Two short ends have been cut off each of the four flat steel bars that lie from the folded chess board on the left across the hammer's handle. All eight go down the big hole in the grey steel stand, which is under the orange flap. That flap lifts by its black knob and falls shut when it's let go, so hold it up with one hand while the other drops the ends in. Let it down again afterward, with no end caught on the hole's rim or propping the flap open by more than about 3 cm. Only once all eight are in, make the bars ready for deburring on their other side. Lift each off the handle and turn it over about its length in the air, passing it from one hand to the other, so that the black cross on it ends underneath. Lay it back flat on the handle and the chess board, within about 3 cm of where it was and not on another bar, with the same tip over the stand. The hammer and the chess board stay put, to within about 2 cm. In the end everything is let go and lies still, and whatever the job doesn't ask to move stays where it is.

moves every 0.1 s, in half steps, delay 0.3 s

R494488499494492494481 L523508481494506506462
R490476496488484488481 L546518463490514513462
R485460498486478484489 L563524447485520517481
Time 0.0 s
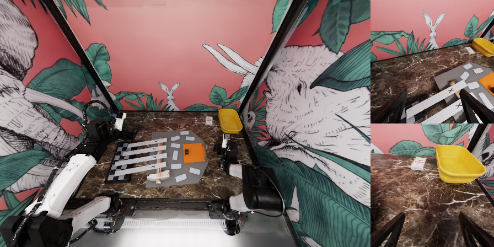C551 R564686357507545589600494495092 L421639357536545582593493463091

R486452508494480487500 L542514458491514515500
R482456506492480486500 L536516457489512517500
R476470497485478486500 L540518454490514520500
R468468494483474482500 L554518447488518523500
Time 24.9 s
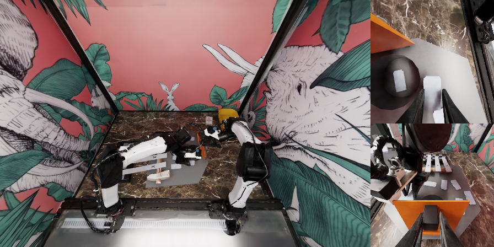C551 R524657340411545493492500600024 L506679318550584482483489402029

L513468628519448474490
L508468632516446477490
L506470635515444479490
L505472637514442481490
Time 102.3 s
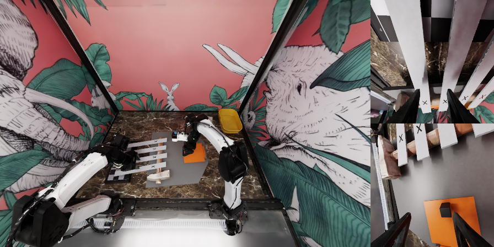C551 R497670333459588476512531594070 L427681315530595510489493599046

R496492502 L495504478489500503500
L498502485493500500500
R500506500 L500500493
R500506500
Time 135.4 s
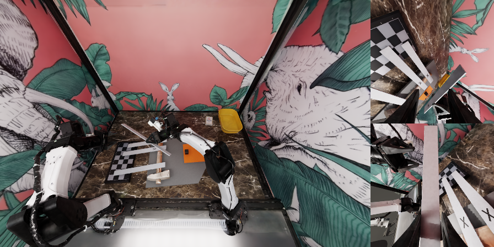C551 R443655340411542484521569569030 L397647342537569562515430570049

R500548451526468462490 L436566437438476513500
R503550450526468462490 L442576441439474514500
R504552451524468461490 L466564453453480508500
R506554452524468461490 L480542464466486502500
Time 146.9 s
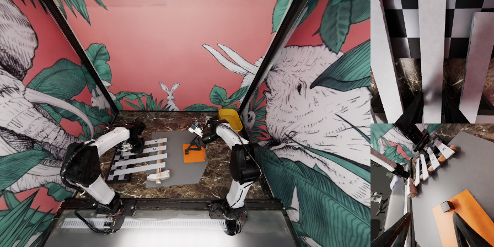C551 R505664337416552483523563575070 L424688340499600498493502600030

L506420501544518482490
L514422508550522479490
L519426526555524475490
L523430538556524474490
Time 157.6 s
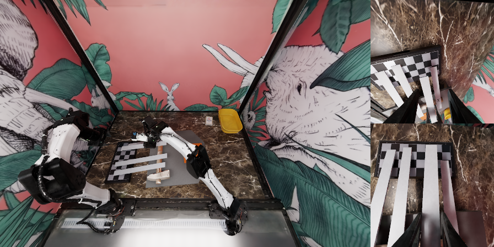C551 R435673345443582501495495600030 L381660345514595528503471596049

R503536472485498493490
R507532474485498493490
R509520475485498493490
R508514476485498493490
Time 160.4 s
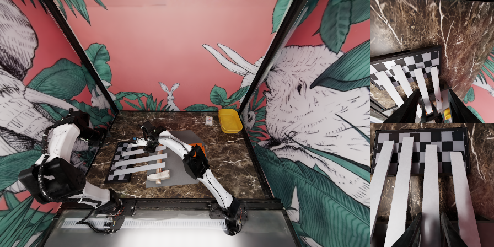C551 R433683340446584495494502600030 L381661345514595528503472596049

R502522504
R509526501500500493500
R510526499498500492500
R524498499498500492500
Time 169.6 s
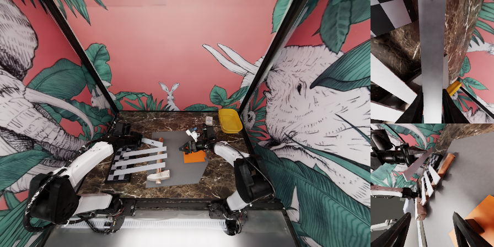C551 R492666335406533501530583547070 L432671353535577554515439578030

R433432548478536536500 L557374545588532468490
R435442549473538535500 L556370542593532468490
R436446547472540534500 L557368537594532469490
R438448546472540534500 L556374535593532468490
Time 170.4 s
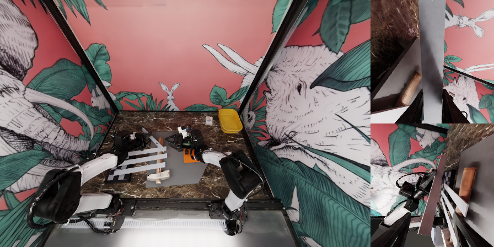C551 R470658342403513521515599508070 L443668359561538570509409540030

R468438541509518520500 L523372498559514485490
R464442539512512515500 L517386496550512488490
R463452529512508512500 L516402493541510490490
R470458522512506512500 L514410492539510491490
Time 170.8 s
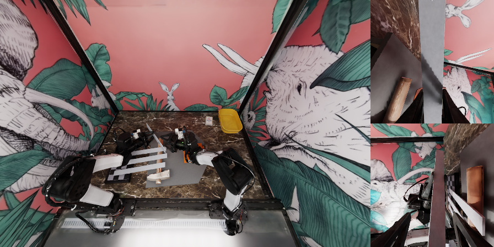C551 R462657347406509533507600493070 L447665363568518571504402521030

R474464519511506509500 L513414494536508492490
R477466519509506508500 L508424495533506492490
R477462519511504509500 L503438499526502495490
R477460519511504509500 L501458503519500495490
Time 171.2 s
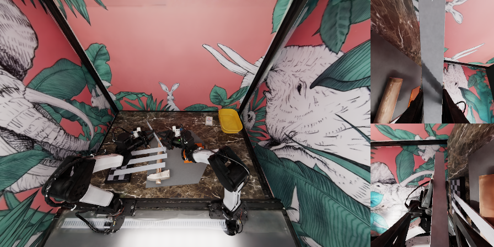C551 R458656349406507534505600494070 L449661362570513570503401516030

R479466515509504508500 L500474504511500497490
R484468511509504508500 L500486504506498499490
R488468509507504507500 L500494504
R491468511507504507500 L499498506
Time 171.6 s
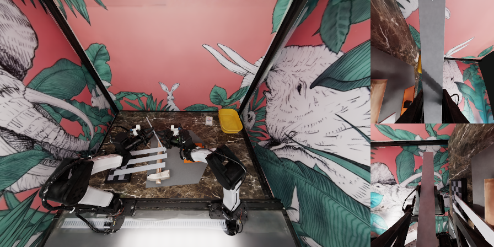C551 R455656351406506535504600494070 L450654362572504569500400505030

R493466512509504508500 L497498505
R494466510510504506500 L497498505
R494468510510504506500 L497500505
R493470507509504505500 L498500503
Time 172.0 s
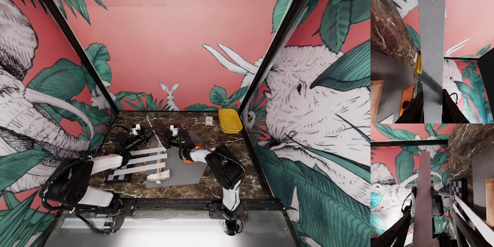C551 R455656351406506535504600494070 L450653362572502569500400503030

R495478504507502504500
R499486502505502503500
R500490500 L500504500
R500492500
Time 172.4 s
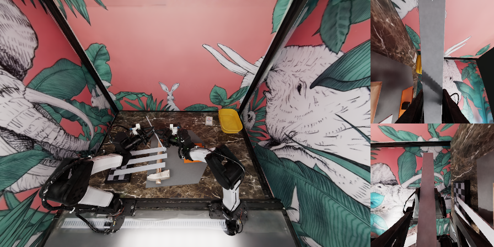C551 R454653352407504536503600496070 L450652362572502569500400503030

R500494500
hold
hold
hold
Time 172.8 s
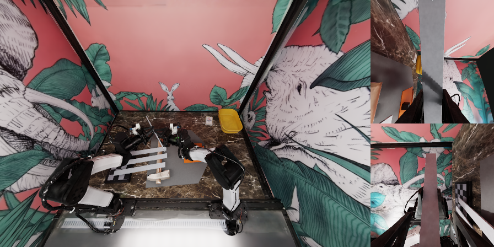C551 R454652352407503537502600497070 L450652362572502569500400503030

hold
hold
hold
hold
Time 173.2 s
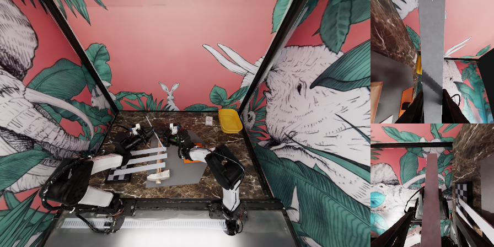C551 R454652352407502537502600498070 L450652362572502569500400503030

R501498498502500501474
R499500497502500501474
R499500497500500500460
R499502497500500500460
R500502500500500500468
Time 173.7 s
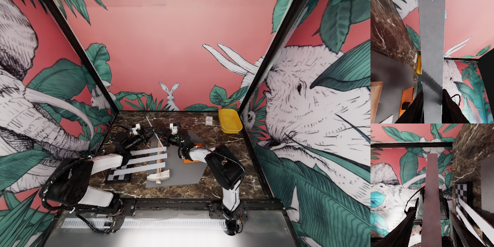C551 R454652352407502537501600498052 L450652362572502569500400503030

R501500498500500500471 L498504499
R499500497500500500471 L498504499
R500500500500500500471 L498504499
L500504500500500500520
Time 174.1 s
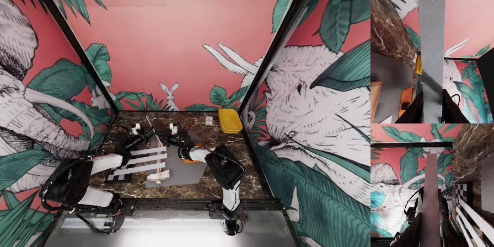C551 R454652352407502537502600498030 L450652362572502569500400503030

L500504500500500500520
L500504500500500500519
R500494500 L499512502
R500494500 L500514500
R500494500 L500514500
R500494500 L500514500
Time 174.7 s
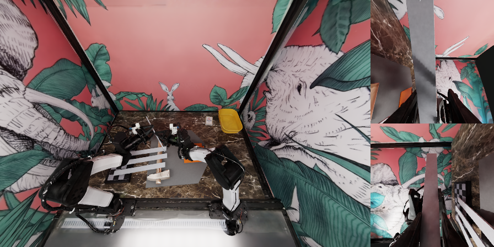C551 R453653352407504537502600497030 L450651362572500569499400501049

R500494500 L478514479
R500494500 L457514459
R500494500 L452514452
R496498502516492493490 L440506456485498505500
R491502506527484486490 L439508462474496508500
R488506509537476478490 L428516465465494511500
R482504510542472474490 L428528465457492513500
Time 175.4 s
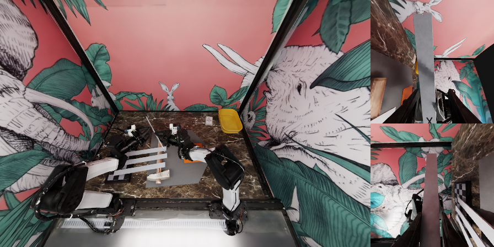C551 R453653352407504537503600497030 L444650358570499571499400500049

R488502512545470474490 L427540469451492514500
R489504510546470472490 L427542469449494513500
R489512507542468470490 L427544469449494513500
R490520505542468467490 L428546467448494512500
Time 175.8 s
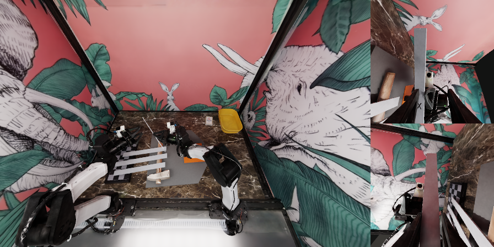C551 R451655353404507528512598514030 L431645354565508576503400508049

R491524504542468467490 L431544464449494511500
R494526501540468466490 L431542460451496510500
R496528500539468468490 L431544460453496508500
R497528501537468467490 L433548461452496506500
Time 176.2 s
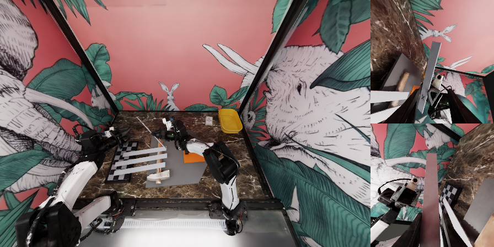C551 R448655355403515518521590538030 L417645352557526578508404526049

R498528499537466467490 L434552462452496506500
R499530497537466467490 L434548462453494504500
R501530494535466465490 L436552463455494505500
R502532489534466467490 L435554464454492507500
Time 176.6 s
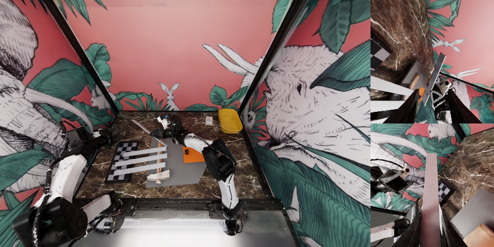C551 R445658356404527510527575560030 L403646350548543576511411543049

R501532487533466466490 L444570465455492508500
R504534486533468466490 L453582469455490508500
R502534485532468463490 L474568470465494504500
R503534480532468463490 L489544477476498501500
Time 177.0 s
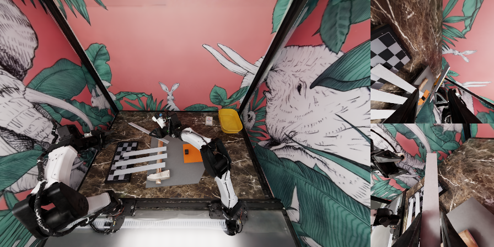C551 R444661359408539504527555579030 L390651348541558570512420559049

R501532479531466465490 L495522481485500498500
R505534477529468464490 L499514483489500498500
R506534478529468464490 L500514486490500496500
R509534477529470464490 L502514485490500496500
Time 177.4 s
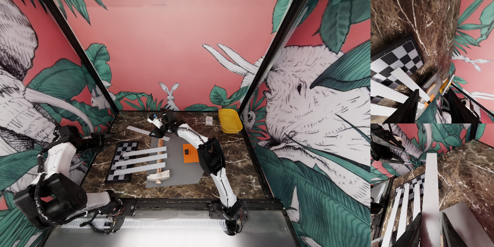C551 R442664360415552503522532592030 L386658346537568563513429569049

R509534477529470464490 L503512488491500495500
R509532477528470463490 L503508492495500497500
R511532479528470463490 L500504496
R513532480529470464490
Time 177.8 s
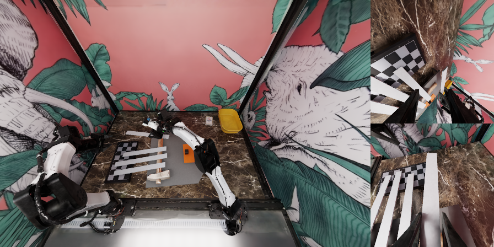C551 R440667361423564504512508599030 L386659345537570562513431571049

R513538475516478470490
R512538477504486479490
R510536480494494487490
R509528482491498492490
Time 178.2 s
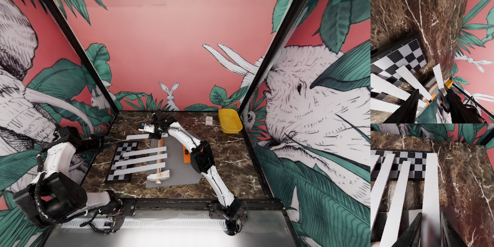C551 R438671361432573509498486599030 L386660344538570560512432572049

R506524483489498495490
R503528480488498497490
R501530479488498497490
R499532478486498496490
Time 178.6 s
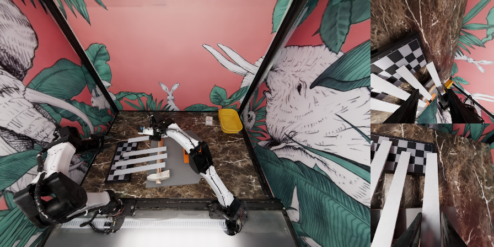C551 R438674360436577510493481598030 L386660344538570560512432572049

R502524478486498496490
R504518479486498496490
R505514480488500497490
R506510483488500497490
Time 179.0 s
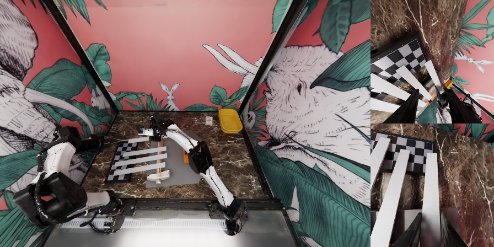C551 R438677360437577510493481598030 L386660344538570560512432572049

R506510483487500499490
R507508481488500497490
R506508483488500497490
R505506484489498498490
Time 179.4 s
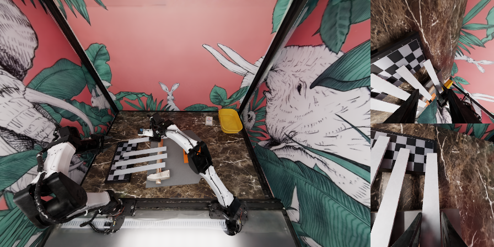C551 R437678360437577510493481598030 L386660344538570560512432572049

R503504488491498499490
R500500493
hold
R498494503
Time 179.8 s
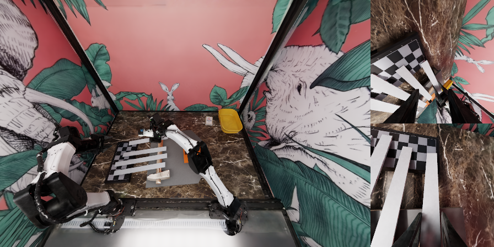C551 R438679358438578507492485599030 L386660344537570560512432572049

R497490505
R497488505
R498492503
R500496504
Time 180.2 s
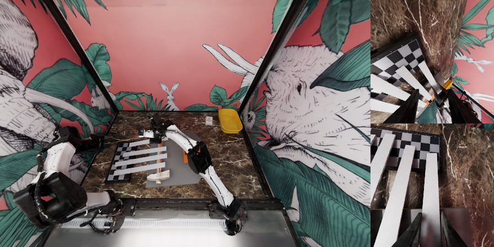C551 R439680357439579504492488599030 L386660344537570560512432572049

R501498503
R501496503
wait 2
R496508502
R493518500
R490524501
R491532499
R490540496
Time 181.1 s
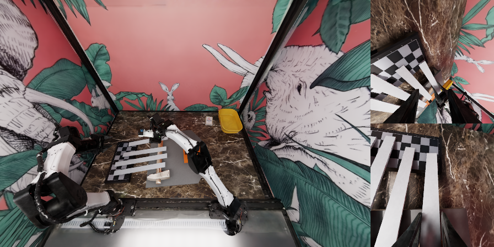C551 R438679357438578505492487599030 L386660344537570560512432572049

R493546493
R493542493
R494540491
R497534493
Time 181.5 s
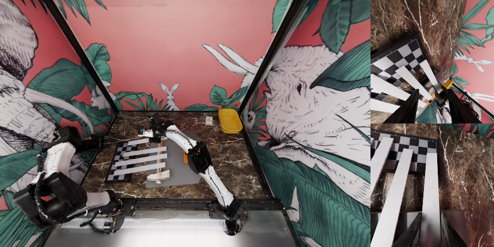C551 R437680358437577506492485599030 L386660344538570560512432572049

R499532494
R499528494498502496514
R500528496498502496510
R501530494498502496509
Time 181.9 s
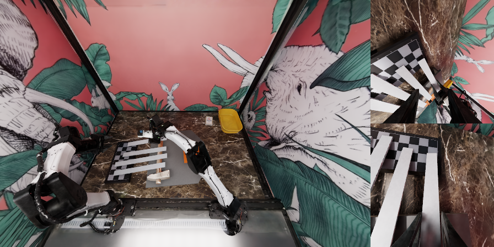C551 R436681358437577506492486599030 L386660344538570560512432572049

R507536488495502492500
R511534486494502491500
R510518492495502492500
R525474497
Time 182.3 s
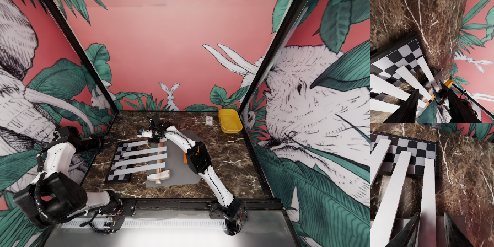C551 R435682359435575507492484598040 L386660344538570560512432572049

R542440497
R567408499
R583378499
R606374507
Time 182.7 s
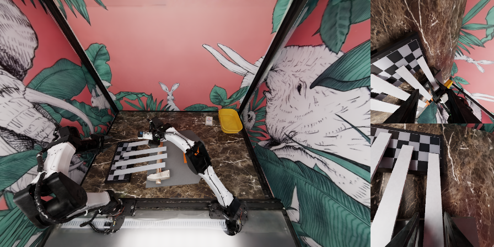C551 R435685357437577505492487599040 L386660344538570560512432572049

R620386508
R607420502501496498531
R584452493499494497531
R556478485497492498516
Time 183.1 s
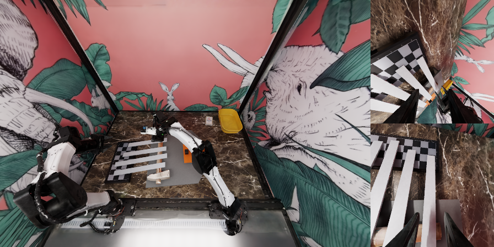C551 R446670358437577507494486599040 L386660344538570560512432572049

R543488484495492497500
R534484486497494498500
R532476489
R535472493
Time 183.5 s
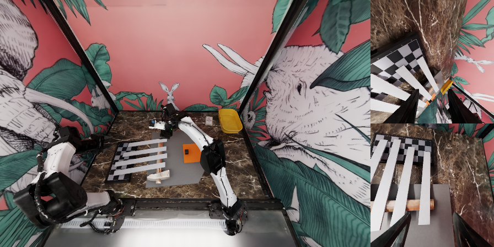C551 R458663360438578507494487599070 L386660344538570560512432572049

R535470493
R533470492
R530472493
R526476492
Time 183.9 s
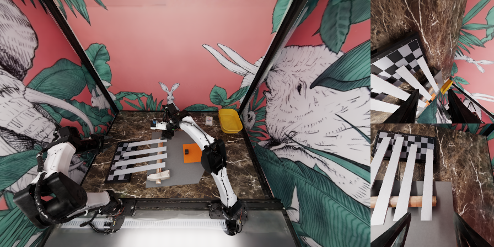C551 R460662359438578506493487599070 L386660344538570560512432572049

R521480492
R517480492
R515480491
R515480491
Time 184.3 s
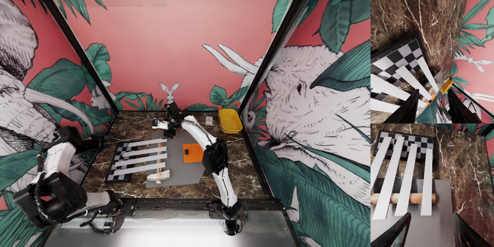C551 R462661360438578506493487599070 L386660344538570560512432572049

R514482492
R509488496
R504496498
R501506498
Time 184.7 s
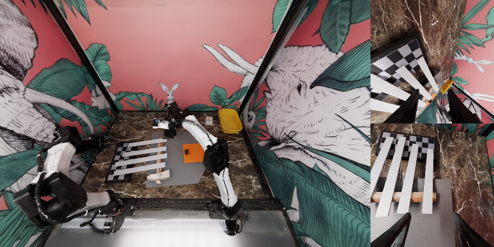C551 R464659359438578505492487599070 L386660344538570560512432572049

R498506499
R497506501
R499504502
R499504502
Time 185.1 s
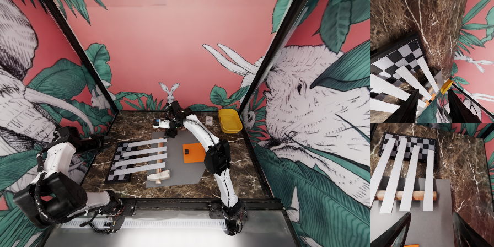C551 R465658359437578505492487599070 L386660344538570560512432572049

R499504502
R497504501
R499504502
R499504502
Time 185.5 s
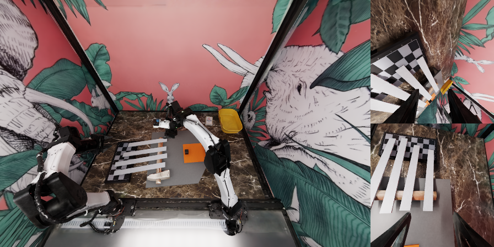C551 R465658359437578505492487599070 L386660344538570560512432572049

R499504502
R499504502
R499504502
R499504502
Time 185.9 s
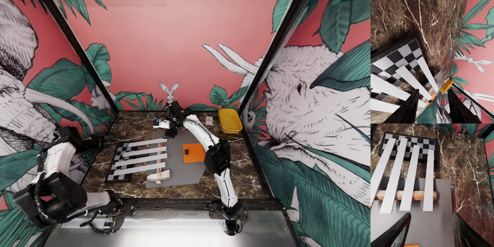C551 R465658359437578505492487599070 L386660344538570560512432572049

R499504502
R499504502
R499504502
hold
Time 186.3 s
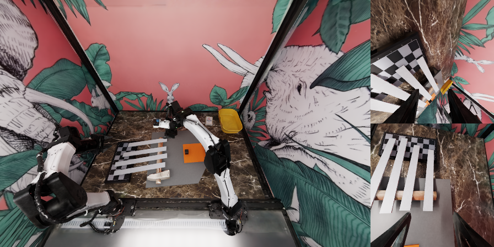C551 R465658359437578505492487599070 L386660344538570560512432572049

R499504502
done
